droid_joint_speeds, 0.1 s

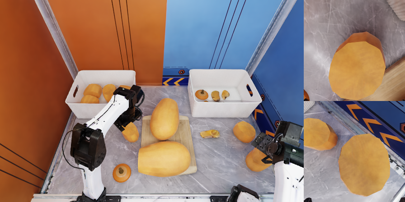R joints -27 49 58 -65 12 16, 169 -434 211, 40 -44 -80, -74 -67 0, 93. L joints -22 109 99 -78 -9 -71, 345 187 138, 11 13 -99, 74 -67 -1, 93. Camera -129 57 873, 65 1 -76, 0 -100 -1

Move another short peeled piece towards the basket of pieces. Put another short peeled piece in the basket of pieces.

[-0.11, -0.08, -0.05, -0.03, -0.01, 0.00, 0.00, 0.00, 0.00, 0.00, 0.00, 0.00, 0.00, 0.00]
